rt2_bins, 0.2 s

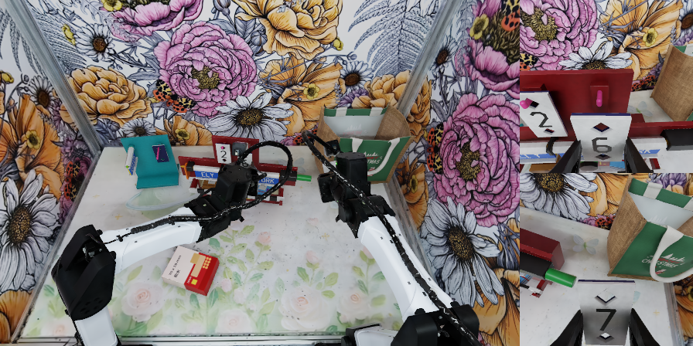R 394 -266 250, 84 -2 -54, 12 -97 21, 39. L 429 -24 257, 96 -16 -23, -17 -99 0, 39. Camera -135 -58 885, 65 -1 -76, -1 -100 1

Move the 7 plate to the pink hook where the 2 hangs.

0 128 128 128 128 128 128 178 128 128 127 128 128 127 177
